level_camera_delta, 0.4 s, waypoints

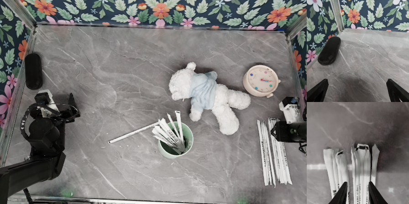R 446 726 119, -2 99 14, 100 2 -4, 34. L -345 672 230, -23 29 93, 97 6 22, 96. Camera 762, -1 95 31, 100 1 0

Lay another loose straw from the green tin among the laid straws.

R454385484542473512523 L500500500
